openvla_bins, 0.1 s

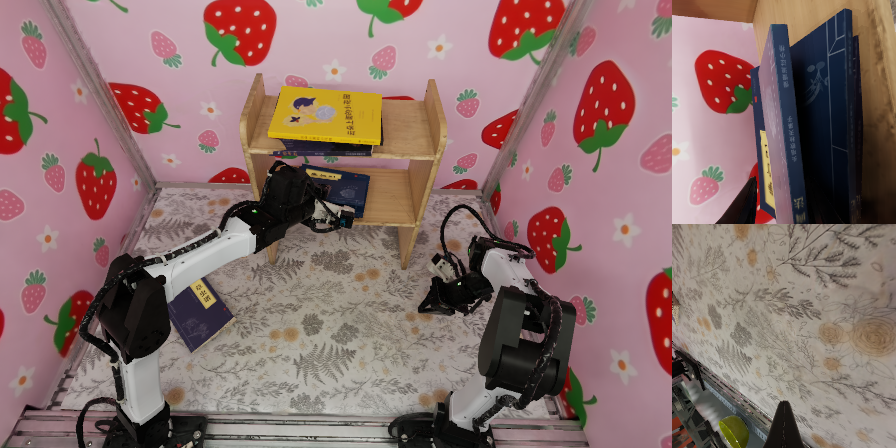R 210 203 835, -60 50 63, 80 40 44, 0. L -27 -72 852, 47 -32 82, -21 86 46, 35. Camera 872, 1 -64 -77

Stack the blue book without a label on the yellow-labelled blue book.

128 128 128 128 128 128 0 126 135 124 128 128 128 95
